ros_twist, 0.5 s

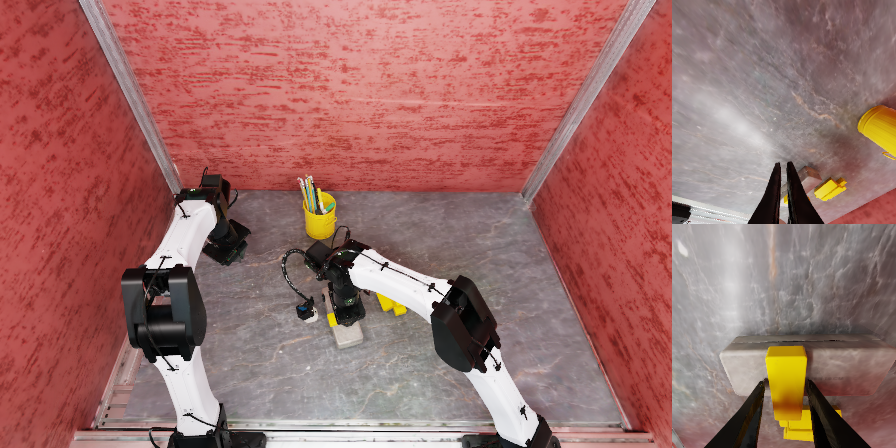R 289 36 52, 0 -2 -100, 96 28 -1, 39. L 404 306 129, 13 -11 -99, 82 -55 17, 5. Camera -103 68 888, 63 -1 -78, 1 -100 1

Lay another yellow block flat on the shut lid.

right_twist: {linear: {x: 0.026, y: -0.040, z: 0.055}, angular: {x: 0.01, y: -0.01, z: -0.48}}
right_gripper: {position: 0.038}
left_twist: {linear: {x: 0.000, y: 0.000, z: 0.000}, angular: {x: 0.00, y: 0.00, z: 0.00}}
left_gripper: {position: 0.003}
